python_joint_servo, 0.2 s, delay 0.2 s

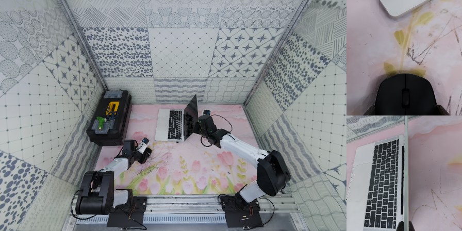R joints 32 91 64 -14 12 39, 403 -91 167, 74 22 -64, -5 -92 -38, 3. L joints -2 76 24 -4 20 28, 287 239 24, 52 -37 -77, -57 -82 0, 56. Camera -105 61 907, 63 -1 -78, -1 -100 0
right.servo_j([0.552, 1.580, 1.118, -0.236, 0.218, 0.679])
right.gripper.move(0.003)
left.servo_j([-0.036, 1.318, 0.421, -0.062, 0.349, 0.487])
left.gripper.move(0.056)

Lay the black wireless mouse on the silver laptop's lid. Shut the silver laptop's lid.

right.servo_j([0.551, 1.569, 1.150, -0.284, 0.229, 0.666])
right.gripper.move(0.000)
left.servo_j([-0.043, 1.198, 0.521, -0.283, 0.344, 0.481])
left.gripper.move(0.015)
